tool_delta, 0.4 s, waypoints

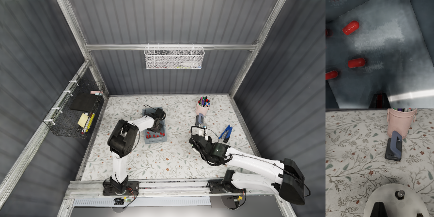R 217 738 390, 5 56 83, 100 0 -6, 0. L -72 868 522, -7 93 35, 96 16 -23, 8. Camera 887, -1 77 64, 100 1 0

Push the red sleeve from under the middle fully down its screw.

R505500496499499499523 L505499486501500499495
